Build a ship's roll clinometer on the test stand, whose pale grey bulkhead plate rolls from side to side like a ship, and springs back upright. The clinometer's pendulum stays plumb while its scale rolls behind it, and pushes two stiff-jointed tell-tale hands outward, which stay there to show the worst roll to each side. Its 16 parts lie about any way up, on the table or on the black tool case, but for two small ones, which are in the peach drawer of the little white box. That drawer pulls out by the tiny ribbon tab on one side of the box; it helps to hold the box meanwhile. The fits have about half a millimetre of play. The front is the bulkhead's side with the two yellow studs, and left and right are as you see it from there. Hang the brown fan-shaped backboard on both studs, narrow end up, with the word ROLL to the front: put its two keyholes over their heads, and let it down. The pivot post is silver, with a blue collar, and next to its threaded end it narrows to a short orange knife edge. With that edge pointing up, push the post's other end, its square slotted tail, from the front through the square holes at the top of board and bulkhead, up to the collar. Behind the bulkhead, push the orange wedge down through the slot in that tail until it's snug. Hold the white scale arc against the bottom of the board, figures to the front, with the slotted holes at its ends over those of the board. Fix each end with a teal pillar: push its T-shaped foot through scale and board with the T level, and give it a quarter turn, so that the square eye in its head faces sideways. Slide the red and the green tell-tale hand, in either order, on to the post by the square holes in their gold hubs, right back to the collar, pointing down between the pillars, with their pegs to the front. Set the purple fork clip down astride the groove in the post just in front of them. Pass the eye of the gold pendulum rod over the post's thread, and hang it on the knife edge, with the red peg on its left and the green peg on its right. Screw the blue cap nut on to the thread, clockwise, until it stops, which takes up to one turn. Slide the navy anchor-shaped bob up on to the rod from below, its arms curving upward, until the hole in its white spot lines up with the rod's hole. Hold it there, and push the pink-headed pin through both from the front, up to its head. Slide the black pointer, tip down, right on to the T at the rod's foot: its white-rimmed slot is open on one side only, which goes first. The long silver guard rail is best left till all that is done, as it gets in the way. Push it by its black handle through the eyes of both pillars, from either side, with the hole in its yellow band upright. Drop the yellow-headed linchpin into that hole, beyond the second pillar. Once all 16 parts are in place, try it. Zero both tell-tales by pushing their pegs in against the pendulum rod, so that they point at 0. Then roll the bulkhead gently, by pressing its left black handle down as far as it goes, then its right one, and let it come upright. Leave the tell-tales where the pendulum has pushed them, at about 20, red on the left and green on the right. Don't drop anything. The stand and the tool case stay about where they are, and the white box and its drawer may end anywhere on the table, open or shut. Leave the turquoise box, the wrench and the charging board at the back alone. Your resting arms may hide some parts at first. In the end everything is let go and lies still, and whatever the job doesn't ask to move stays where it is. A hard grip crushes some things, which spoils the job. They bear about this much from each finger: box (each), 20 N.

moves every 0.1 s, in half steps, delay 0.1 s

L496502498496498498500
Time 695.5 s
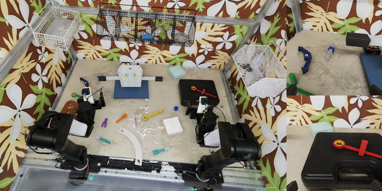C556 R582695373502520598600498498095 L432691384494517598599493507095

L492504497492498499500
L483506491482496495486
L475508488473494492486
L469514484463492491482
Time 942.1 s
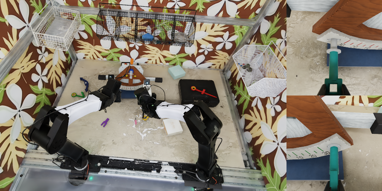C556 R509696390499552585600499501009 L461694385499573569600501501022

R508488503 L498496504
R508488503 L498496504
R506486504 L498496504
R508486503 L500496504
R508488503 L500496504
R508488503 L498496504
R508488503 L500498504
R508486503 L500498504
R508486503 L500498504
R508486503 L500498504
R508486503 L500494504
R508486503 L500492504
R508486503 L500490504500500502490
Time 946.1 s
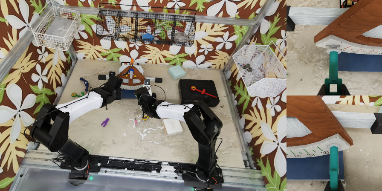C556 R509696390499552585600500502009 L461691388495572569600505501022

R508486503 L503498514
R508486503 L503500510
R508486503 L505498508
R508486503 L504500504
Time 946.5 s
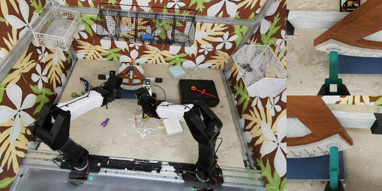C556 R509696390499553585600500502009 L461691389495572570600506501022

R508486503 L504500504
R508486503 L504500504
R506486504 L504500504
R506488504 L504498504
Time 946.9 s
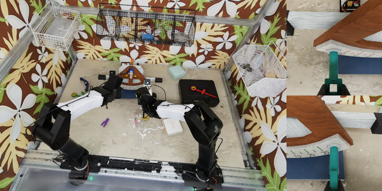C556 R509696390498553585600500502009 L461691390495572569600505501022

R506490504 L504498502
R506490504 L504498502
R506492504 L504496502
R504492504 L502496502
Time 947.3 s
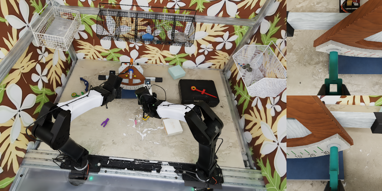C556 R509696390498553585600501502009 L461691390496573569600505501022

R504494502 L502496502
R504494502 L502496502
R504494504 L502496502
R504494502 L502496502
R504494502 L502496502
R504494502 L502496502
R504494502 L502496502
R504494502 L502496502
R504494502 L502496502
R504494502 L502496502
R504496502 L500496502
R504496502 L500496502
R502496502 L500496502
R502496502 L500496502
R502496502 L500496502502498496490
R502496502 L500496502501498492490
R502496502 L500496502502500478490
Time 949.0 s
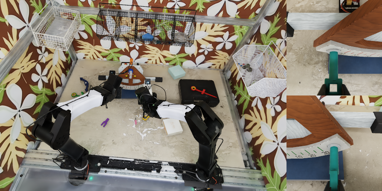C556 R509695390498552585600501502009 L461691390497573568600504500022

R502498502 L500496502503500466490
L500494502504500455490
L500494502506500449490
L500494502508498447490
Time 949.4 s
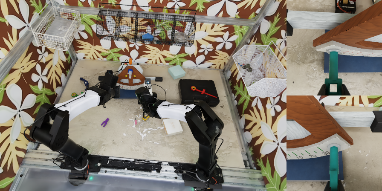C556 R509695390498552585600501501009 L461691390509574567599488500021

L500494502508498445490
L500494502508498445490
L500494502508498445490
L500494502508498445490
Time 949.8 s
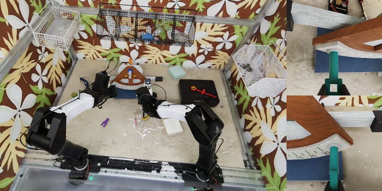C556 R509695390499552586600501501009 L460692390527569567593463500021

L500494502508500445490
L500494502508500445490
L500494502508500445490
L500494502508498447490
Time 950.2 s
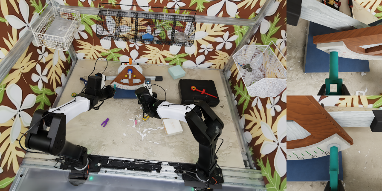C556 R509694390499551586600500501009 L460692390543560567581441501021

L500494502508500447490
L500494502508500447490
L498494502508500445490
L500494502508500445490
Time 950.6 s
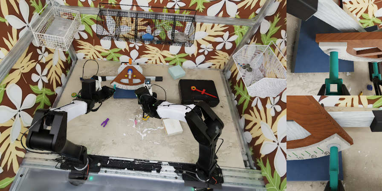C556 R509694390499551586600500501009 L460692390556547568563423501021

L500494502508500447490
L500494500508500451490
R500504500 L498492500508500453490
R500504500 L498492498507500459490
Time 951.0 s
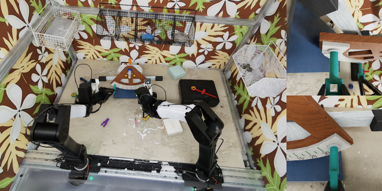C556 R510694390499551586600501500009 L460693390566532568543410501021

R500506500 L498490498507500463490
R500506500 L498490496507498465490
R498506498 L498490496507498467490
R498506498 L498490494507498467490
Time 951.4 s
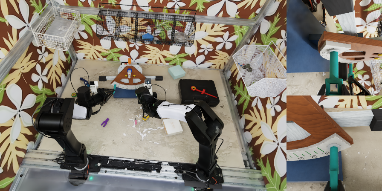C556 R510694391499550586600501500009 L460693390571519568524403501021

R498506498 L498490494507498467490
R498506498 L498490494508498469490
R498506498 L497488492506498469490
R498506496 L497488490504498476490
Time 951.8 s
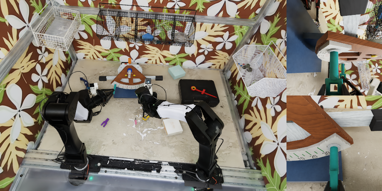C556 R510694391499550586600501500009 L460694391573508568511401500021

R498506496 L495488490505496482490
R498506496 L495488490507496487490
R498506496 L495488490507496493490
R498506496 L495488490508496495490
